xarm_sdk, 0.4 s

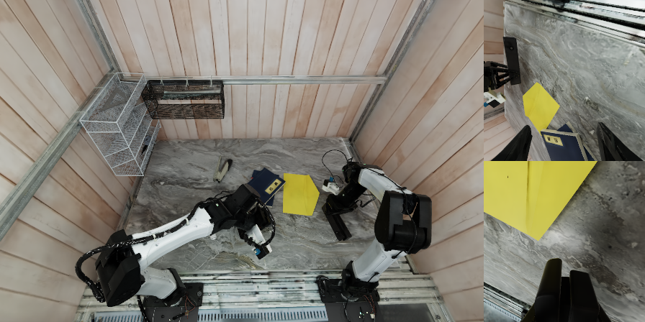R 264 -306 60, -13 27 -95, 18 -94 -29, 40. L 166 -19 158, 4 -65 -76, -29 72 -64, 66. Camera -126 63 876, 64 -1 -77, -2 -100 -1
right.set_servo_cartesian([264.2, -305.8, 60.1, -163.0, 4.3, 11.9])
right.set_gripper_position(366)
left.set_servo_cartesian([166.1, -18.7, 158.4, -139.9, -9.2, -166.0])
left.set_gripper_position(600)

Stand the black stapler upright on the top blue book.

right.set_servo_cartesian([264.7, -243.4, 84.3, -153.5, 2.5, 12.9])
right.set_gripper_position(306)
left.set_servo_cartesian([166.0, -18.6, 158.3, -140.0, -9.3, -166.0])
left.set_gripper_position(549)
